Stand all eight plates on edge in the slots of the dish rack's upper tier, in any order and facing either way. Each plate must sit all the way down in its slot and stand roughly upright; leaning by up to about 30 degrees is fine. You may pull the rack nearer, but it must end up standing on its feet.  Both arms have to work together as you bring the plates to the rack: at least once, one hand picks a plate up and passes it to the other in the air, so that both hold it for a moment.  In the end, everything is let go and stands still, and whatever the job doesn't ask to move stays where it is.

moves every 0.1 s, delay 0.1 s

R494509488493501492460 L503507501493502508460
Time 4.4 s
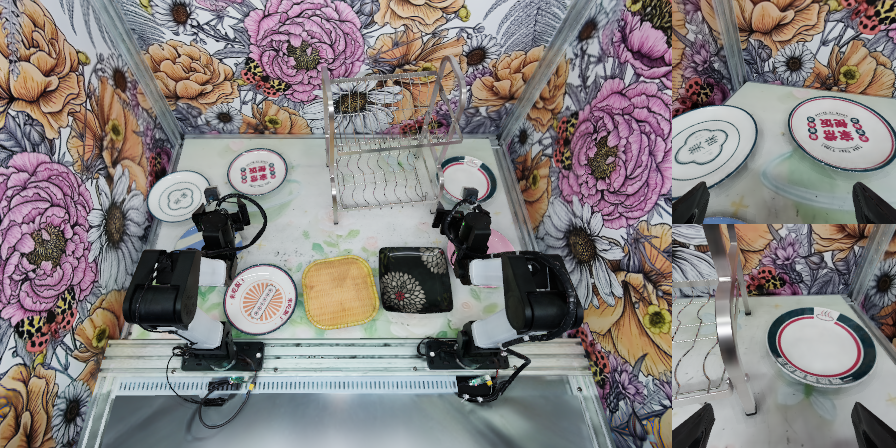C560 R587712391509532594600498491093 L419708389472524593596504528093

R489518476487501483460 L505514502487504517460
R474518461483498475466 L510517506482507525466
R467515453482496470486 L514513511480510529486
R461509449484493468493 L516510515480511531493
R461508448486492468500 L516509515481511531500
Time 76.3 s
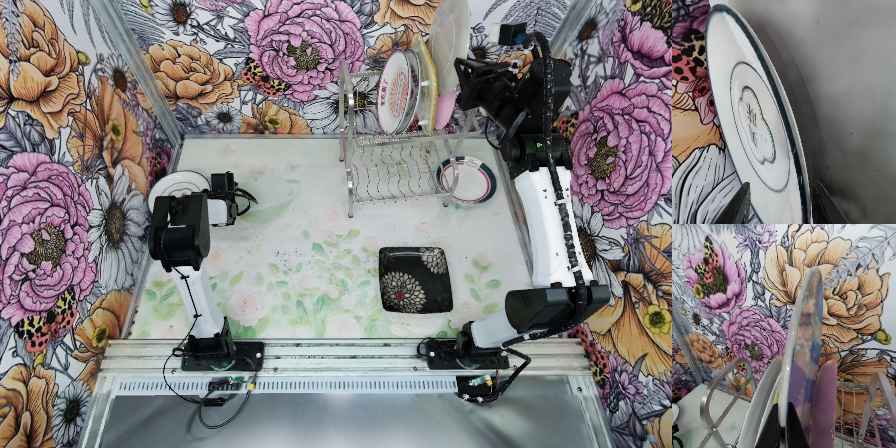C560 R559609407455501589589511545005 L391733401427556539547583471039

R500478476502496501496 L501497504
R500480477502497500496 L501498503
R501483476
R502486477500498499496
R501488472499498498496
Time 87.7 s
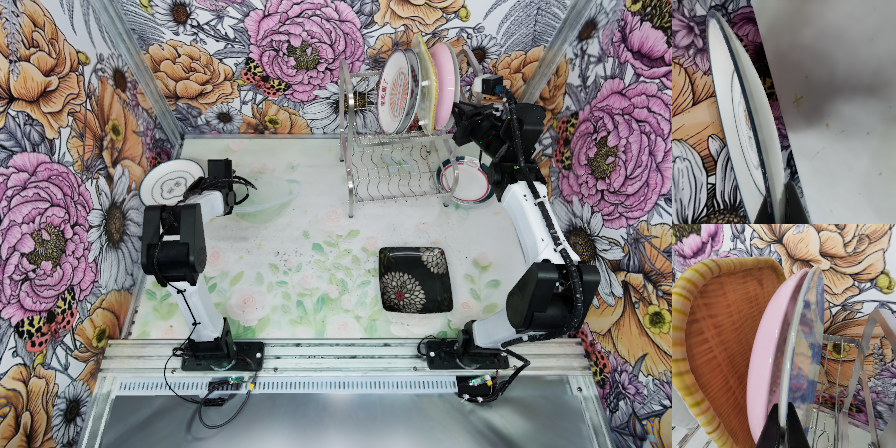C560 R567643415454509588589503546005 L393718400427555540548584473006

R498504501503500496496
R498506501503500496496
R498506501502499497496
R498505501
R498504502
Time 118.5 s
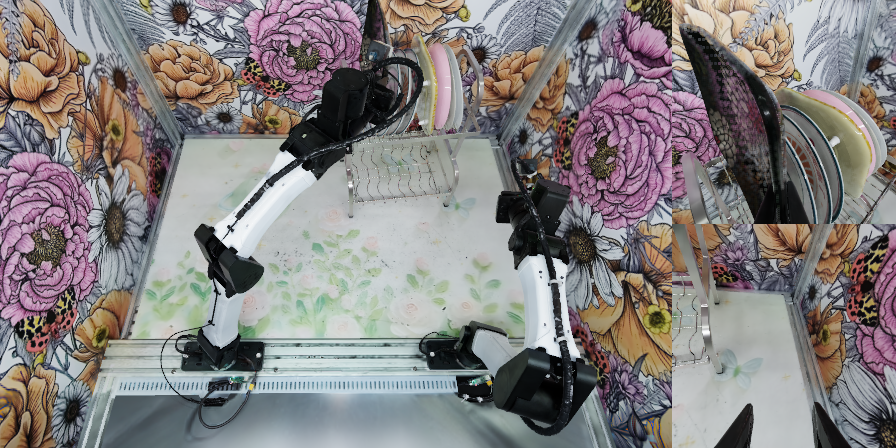C560 R609677377524549584596478485040 L525623409546513588588508453006

L500533501490499498495
L496522497492499497495
L492509495496499495495
L492500493500500494495
L494494492501500494495
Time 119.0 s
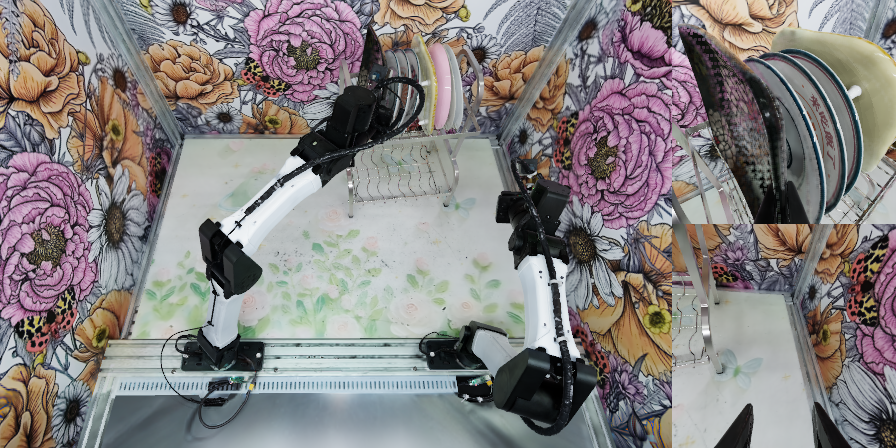C560 R609677377524549584596478485040 L526638410544523587589505454006

L496496493501500495495
L496497495501500495495
L495499496501500495495
L496498496500500496495
L497499495500500497495
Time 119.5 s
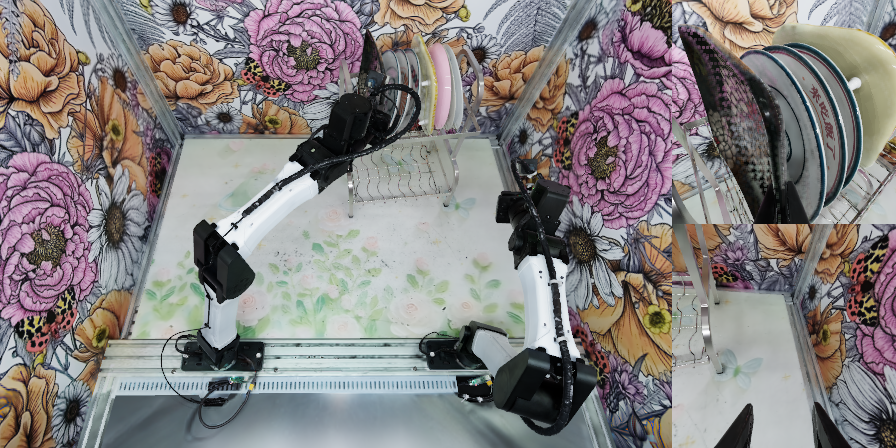C560 R609677377524549584596478485040 L525640409544521587589504454006

L497501495
L496504496
L496503496
L497502496
L498500496
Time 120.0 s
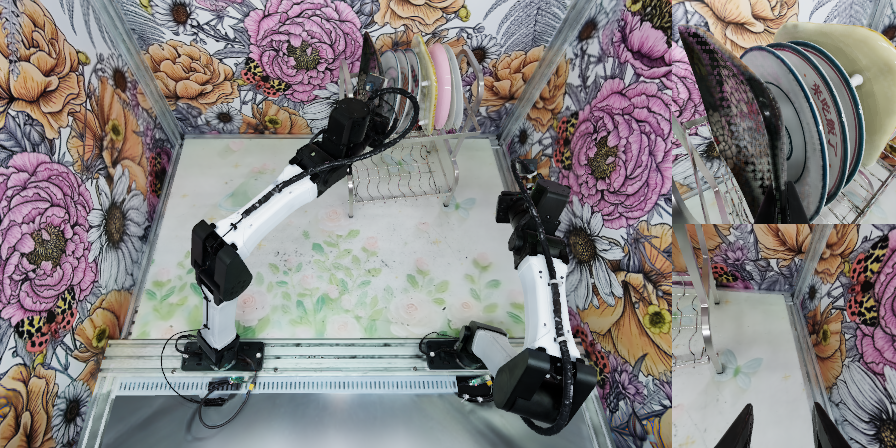C560 R609677377524549584596478485040 L525641409544519588589503454006

L497500496
L497500496
L497500496
L498500496
L498499496
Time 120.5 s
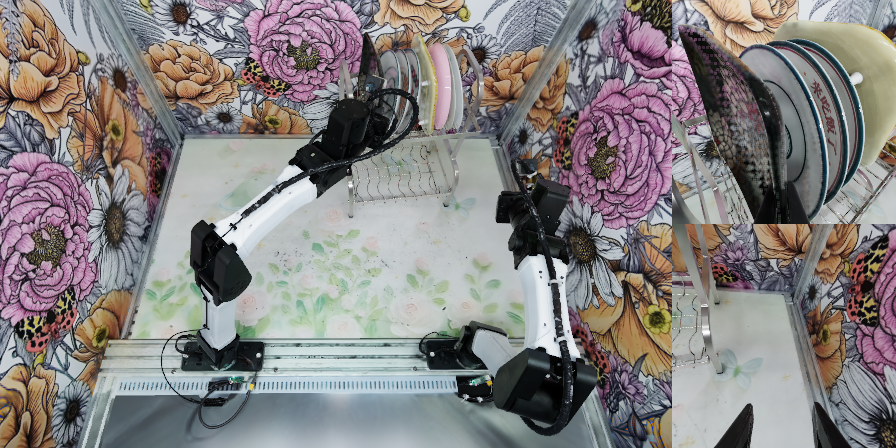C560 R609677377524549584596478485040 L524641409545519587589502454006

L498499497
L498498498
L498499499
hold
hold
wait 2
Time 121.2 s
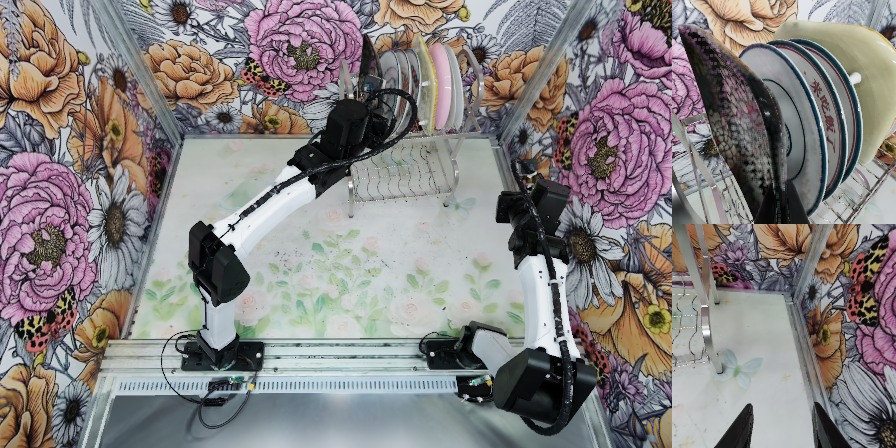C560 R609677377524549584596478485040 L524641408545520587589501454006

hold
hold
hold
L500501500500500500514
L500501500500500500514
L500502500500500500511
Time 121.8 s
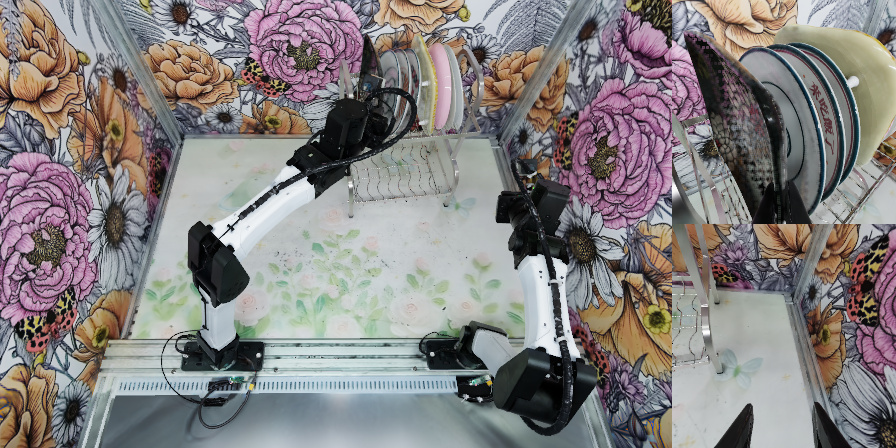C560 R609677377524549584596478485040 L524637407546516587589500454013

L504524504494500505500
L509546510490500510500
L510553511488500511500
L504548502489500510500
L495535490491499508500
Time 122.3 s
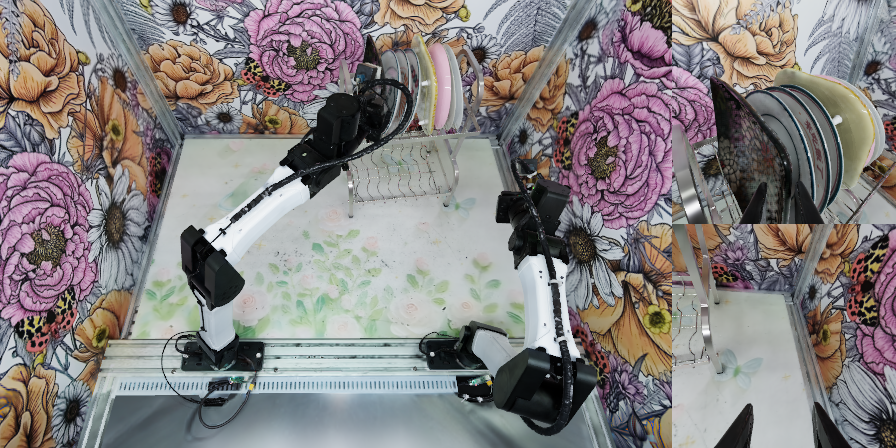C560 R609677377524549584596478485040 L523631407546510588589499453018

L486519478494499505500
L478503469496498503500
L476486462
L476480461
L480486465
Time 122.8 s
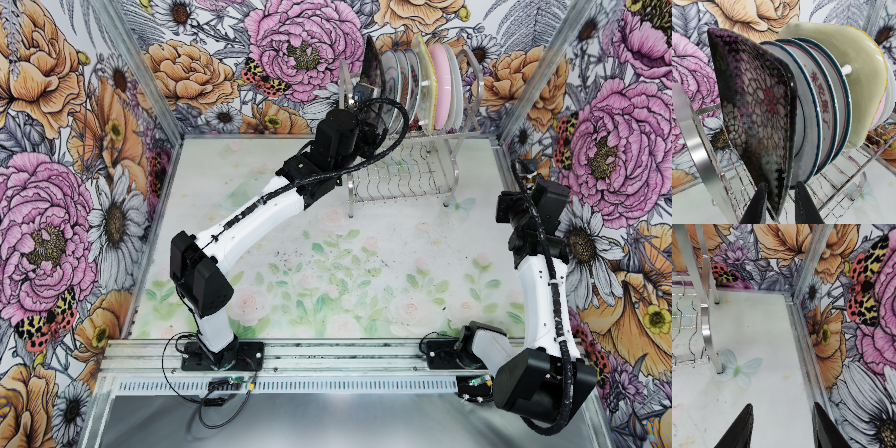C560 R609677377524549584596478485040 L519639400545518588589501454018

L483495471499500500500
L490503481
L493506489497500502500
L496505493497500501500
L496505494497500501500
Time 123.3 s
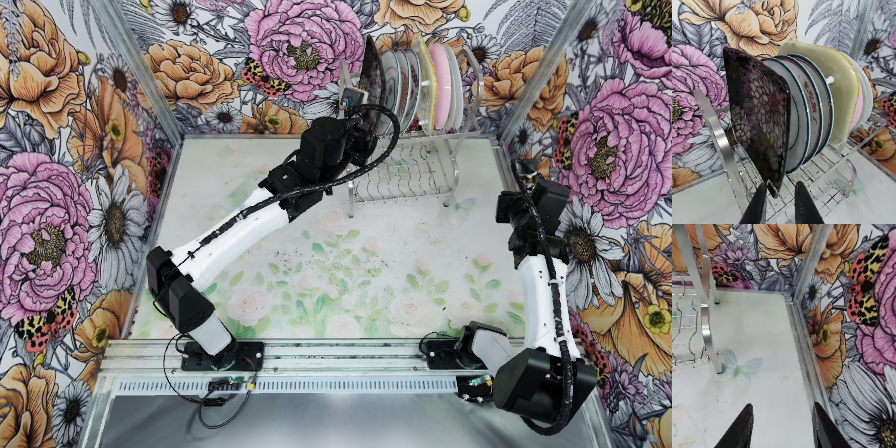C560 R609677377524549584596478485040 L515634393545516588589501454018

L496505494
L496505494
L496504494
L497501495
L498499497
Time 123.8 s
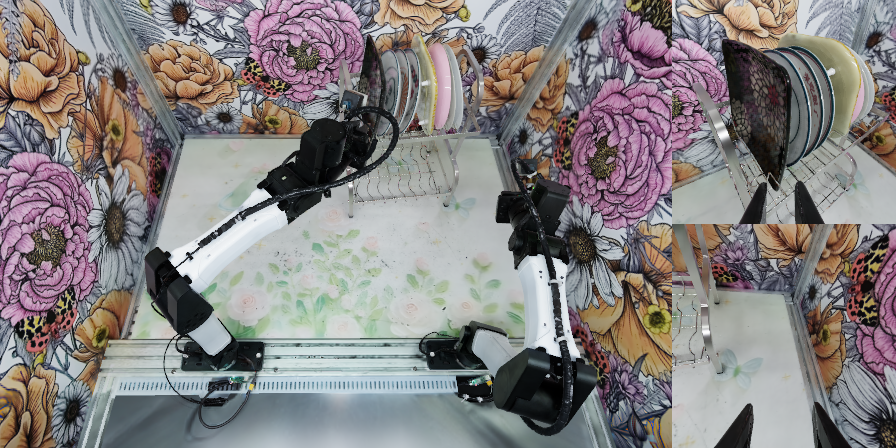C560 R609677377524549584596478485040 L514636391545518587589501454018

hold
hold
hold
hold
hold
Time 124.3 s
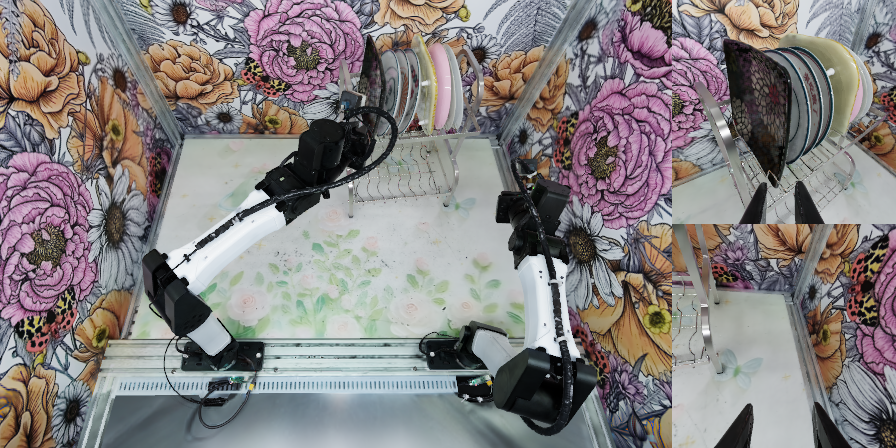C560 R609677377524549584596478485040 L514635391545519587589501454018

hold
hold
hold
hold
hold
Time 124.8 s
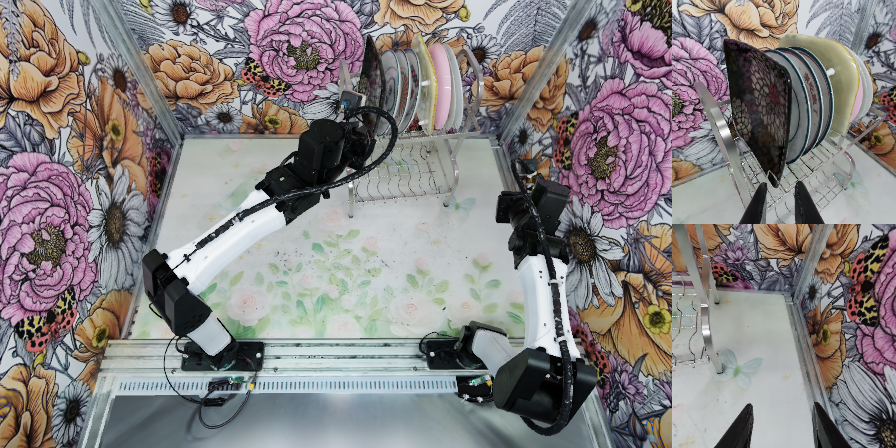C560 R609677377524549584596478485040 L514635391545519587589501454018

hold
hold
hold
hold
hold
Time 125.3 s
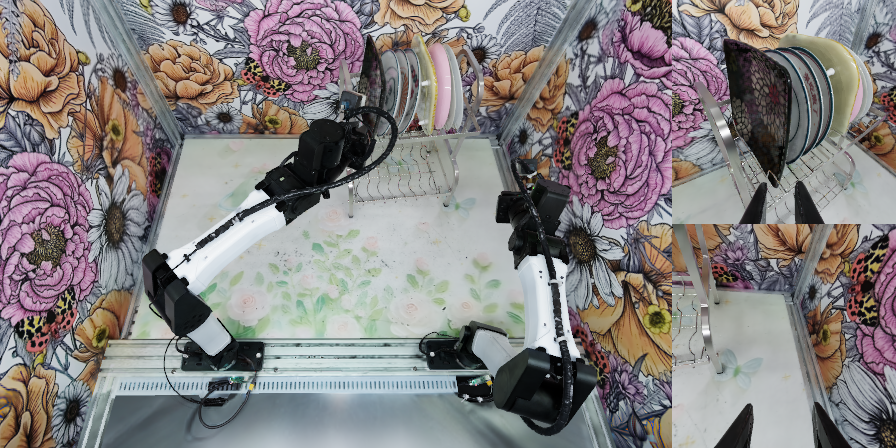C560 R609677377524549584596478485040 L514635391545519587589501454018

done
